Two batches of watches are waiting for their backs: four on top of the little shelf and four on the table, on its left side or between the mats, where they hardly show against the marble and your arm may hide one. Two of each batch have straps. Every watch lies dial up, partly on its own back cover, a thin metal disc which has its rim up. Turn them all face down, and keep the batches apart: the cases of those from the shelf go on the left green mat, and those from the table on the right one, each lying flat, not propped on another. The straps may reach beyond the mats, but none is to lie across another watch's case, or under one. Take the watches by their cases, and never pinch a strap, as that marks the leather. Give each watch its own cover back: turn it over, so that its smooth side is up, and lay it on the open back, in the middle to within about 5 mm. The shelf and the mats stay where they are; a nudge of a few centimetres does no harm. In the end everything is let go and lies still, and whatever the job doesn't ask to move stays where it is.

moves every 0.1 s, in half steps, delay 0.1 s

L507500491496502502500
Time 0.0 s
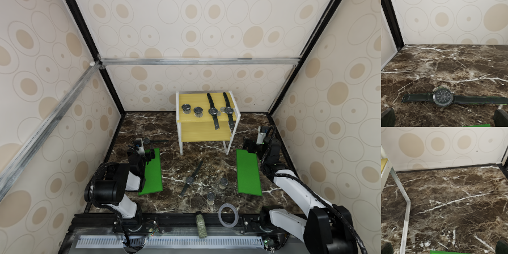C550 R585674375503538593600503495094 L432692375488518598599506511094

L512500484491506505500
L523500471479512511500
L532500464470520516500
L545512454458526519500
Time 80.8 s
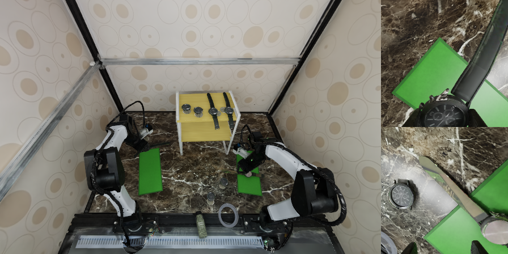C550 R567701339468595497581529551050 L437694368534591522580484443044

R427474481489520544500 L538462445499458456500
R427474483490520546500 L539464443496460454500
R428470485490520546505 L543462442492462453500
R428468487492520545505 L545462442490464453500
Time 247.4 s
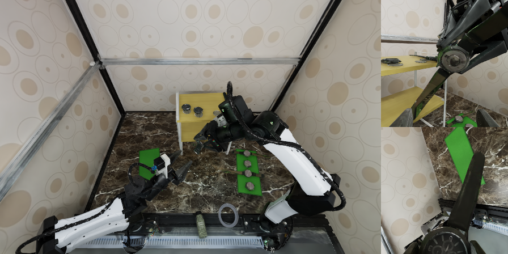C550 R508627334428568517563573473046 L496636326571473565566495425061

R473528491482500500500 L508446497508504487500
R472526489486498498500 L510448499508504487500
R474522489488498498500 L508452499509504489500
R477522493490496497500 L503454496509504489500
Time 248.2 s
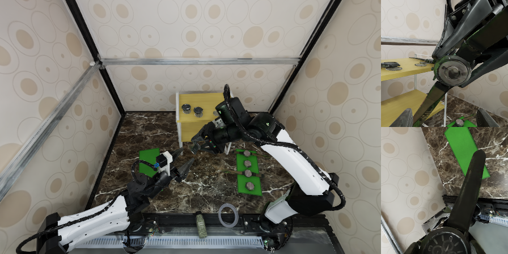C550 R505628333428568514561572468046 L498634327571471564566495425061

R488520498494496497500 L499464492507504491500
R492512497496498499500 L499478494503504494500
R498504496 L502494498
hold
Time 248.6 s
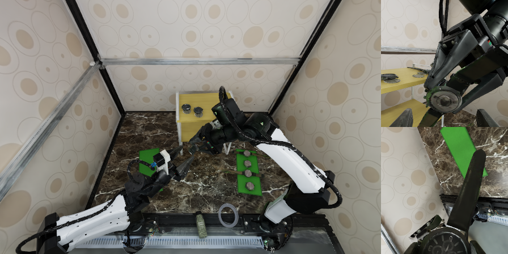C550 R503630333429569512563571467046 L498629326571466562564495423061

hold
hold
hold
hold
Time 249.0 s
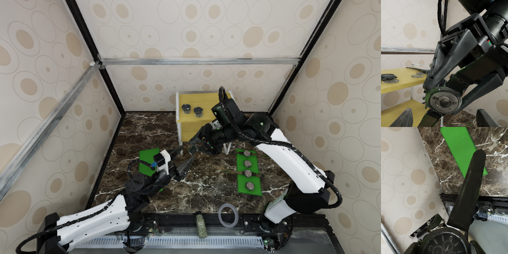C550 R503631333428569511563570467046 L498629326571466562564495423061

hold
L505500505
L509500511
L512498515
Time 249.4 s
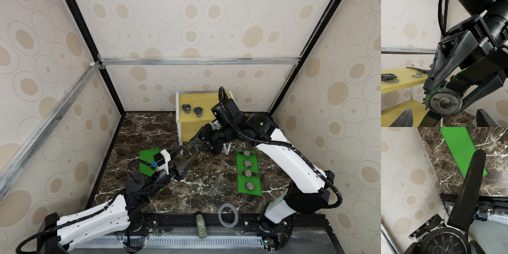C550 R503631333428569511563570467046 L499629327571467562564494423061

L512496515
L511490511
L509488507
L509486505
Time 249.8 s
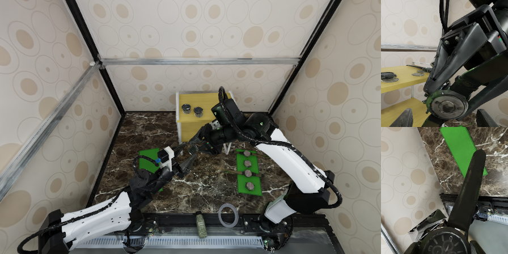C550 R503631333428569511563571467046 L501630330571469562564495424061

L507486505
L504486503
L500490502
L498492498
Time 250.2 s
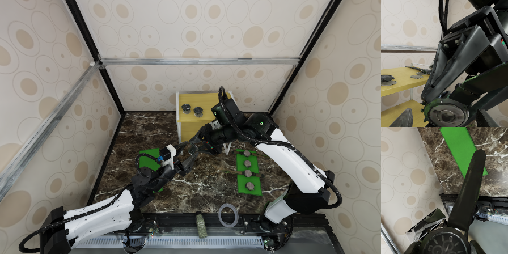C550 R503631333428569511563571467046 L502629331571468562564495423061

L498494498
L498494498
L498496498
L498496498
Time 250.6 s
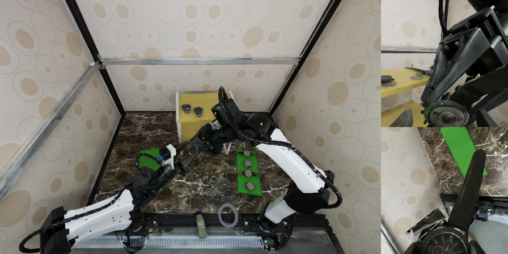C550 R503631333428569511563571467046 L502628331571467562564494423061

hold
hold
hold
L502500502
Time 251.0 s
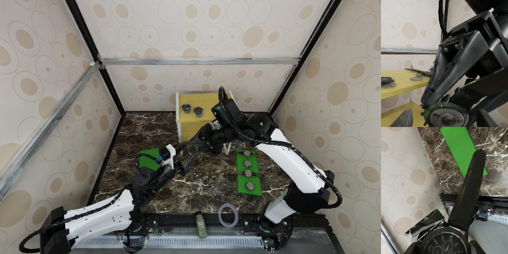C550 R503631333428569511563571467046 L502628331571467562564494423061

L506500503
L509498507
L511496509
L509494507
L507492505
L502492504
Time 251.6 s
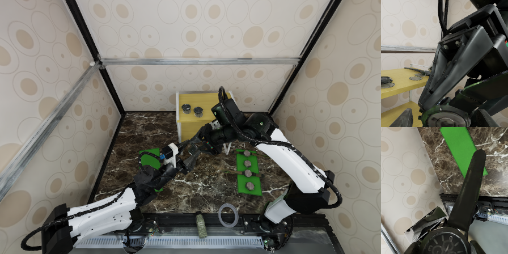C550 R503631333429569512563570467046 L504628332572468562564495423061

L502492502
L500494500
hold
hold
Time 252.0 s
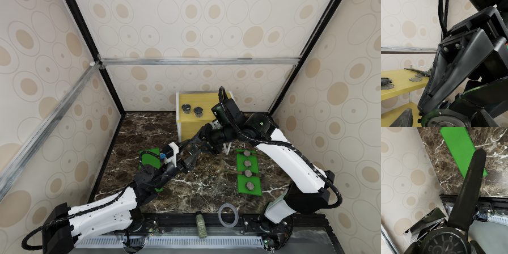C550 R503631333429569512563570467046 L504628332571468562564495423061

L502504500
L504508500
L506512499500500500495
L506514499500500502495
L504514500
L502516500
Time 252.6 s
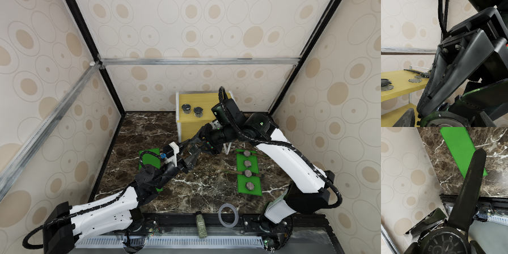C550 R503631333429569512563570467046 L505627333571467562564495423057

L502516500
L502516500
L502518500
L502518500
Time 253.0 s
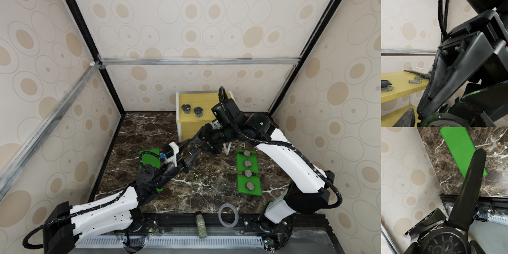C550 R503631333429569512563570467046 L505627333571466562564494423057

L502518500
L502518500
L502516500
L502512502
L502512502
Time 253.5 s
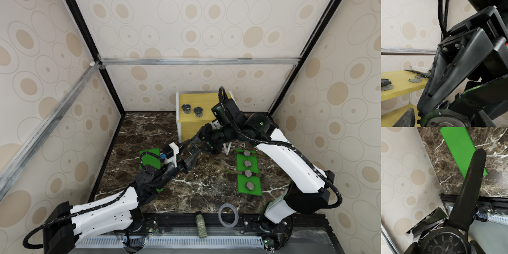C550 R503631333429569512563570466046 L504628333571466562564494423057

L504510501
L504510501
L504510501
L502508502
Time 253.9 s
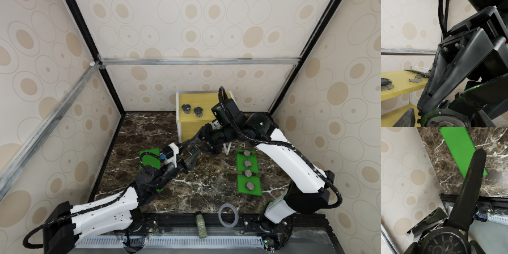C550 R503631333429569512563570466046 L504628332571466562564494424056

L502508502
L502508502
L502508502
L502508502
L502508502
L502508502
L502506500
L502506500
L502508502
L502508502
L502508502498500502495
L502506500498500502495
L500504502500500500490
L500502500500500500490
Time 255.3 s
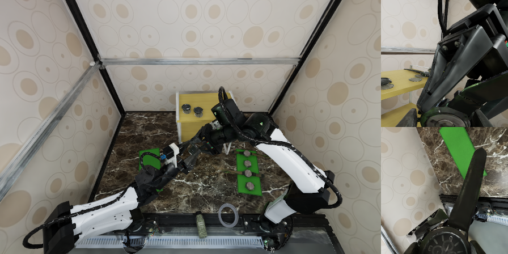C550 R504631333429569512563570466046 L505629332571467562564495423049

L500498500500498498490
L498494498502500498490
R498496500 L498494500500500498495
L498494498502500498495
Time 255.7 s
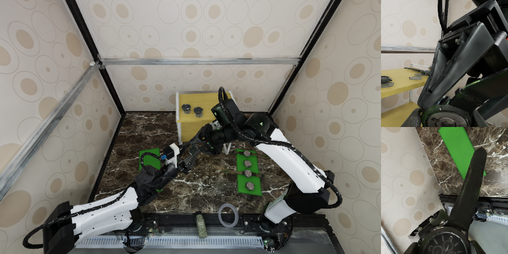C550 R504631333429570512563570466046 L505629333571467562564495424045

L500496500500500498495
L500496500500500498505
L498494500
L498494500
L498494500
L498494500
L498494500
L500496500
hold
L500496500
L498494498
L498494498
L498496500
L500498500
hold
L500496500
hold
L500496500
L498494500
L498494500
L498496500
L500496500
hold
L500496500
L498496500
R500498498500498500514 L498496498
R500498498500498500511 L500496498
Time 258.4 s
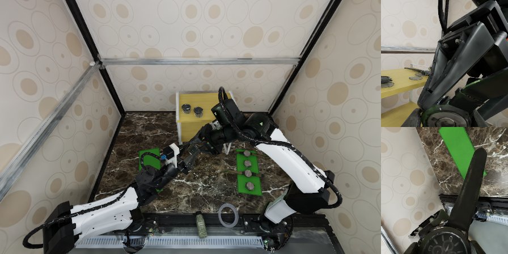C550 R503631333429569512563570467050 L505629333571467562565495424045

R500500500500500498507
R506512501497502494500
R506514501497502494500
R506514501497502494500
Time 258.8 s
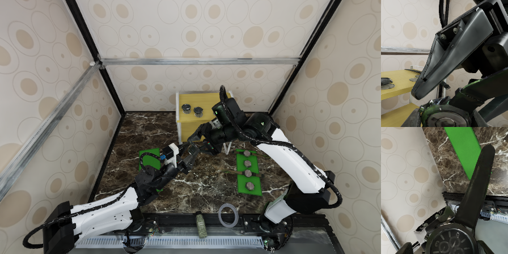C550 R503629332427567511561572468058 L504628332571466562565494424045

R515508504497502494500 L493506493
R523502507497502494500 L484510484
R536492512499502492500 L470528484497500506500
R544488517503502492500 L458544485495500509500
R544502527510506481500 L452564500484500520500
R538528530512508470500 L451568514479500527500
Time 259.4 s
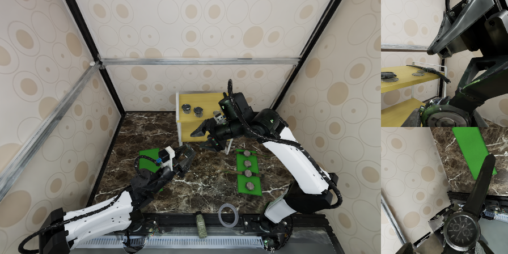C550 R507621334424563515558576471058 L499633330571471564566495425045

R535544536517512460500 L450574522472502534500
R534552544522516453500 L456584522466506536500
R529554537517514458500 L477566511471510528500
R529552541519514457500 L477554507471512528500
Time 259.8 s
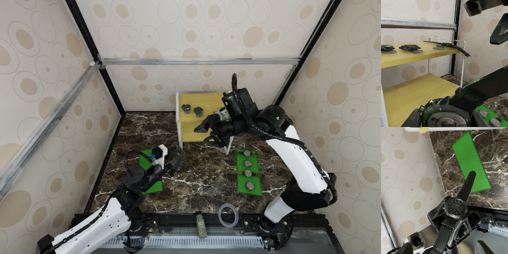C550 R509620338430567525564574478058 L488644337570493571571495430045

R534550546521516455500 L471544508473514528500
R529546541517514460500 L472520505484510518500
R529546543519514457500 L472524505482512520500
R534548546520514453500 L474536505479514527500
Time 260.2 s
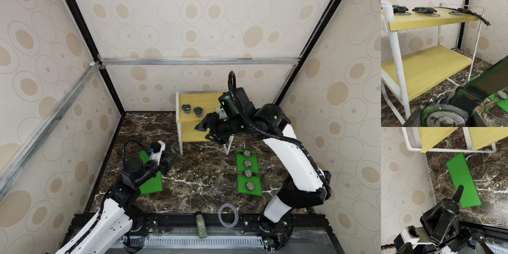C550 R510621342438571535570569483058 L483653339571513569570492429044

R531546538515514458500 L477522509487510522500
R534546544519514455500 L473526511485512524500
R536546548520516451500 L473532511483514528500
R539544554526516446500 L457538525480510533500
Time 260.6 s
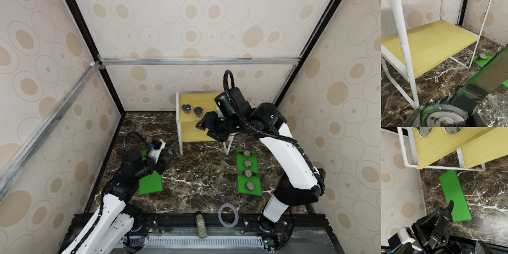C550 R512622347448573545577563487058 L477660343568533566572492431044

R539542558527518442500 L453542528476510537500
R546544559525518439500 L453548524476514537500
R548540559527520438500 L451548524474514537500
R546540545518516447500 L469528512485514526500
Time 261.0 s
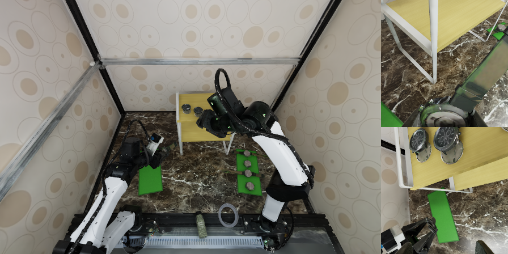C550 R513622354462572558585551492058 L467670350559557557573492433044

R547540540518516447500 L469528512485512526500
R548534544517516445500 L460528521485510528500
R539532539514514452500 L464520523489508524500
R539534541516516448500 L455530528485504528500
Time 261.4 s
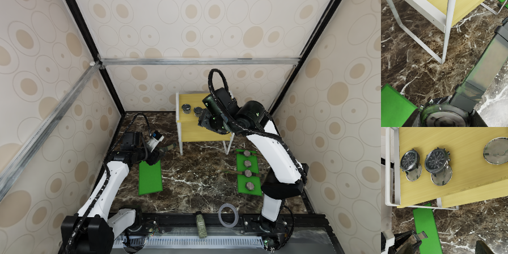C550 R516622359475570566591540492058 L462676354553571547572493431044

R543538541515516444500 L451534528482504532500
R542532533512516450500 L459524527487504526500
R543528537514516448500 L449532530483502528500
R545526537515518444500 L445536529480502531500
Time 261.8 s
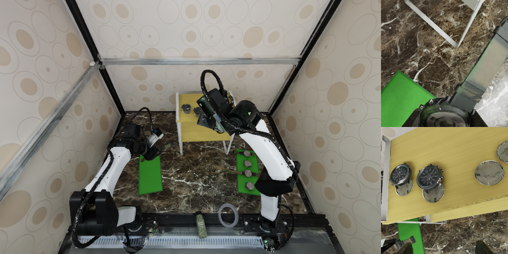C550 R518623363486568572595529492058 L457682358543581539571495430044

R542528531512516450500 L453526528483502526500
R544530531512516448500 L449532530481502529500
R546528531511516446500 L443536529478502533500
R542524527510516452500 L451528526481502527500
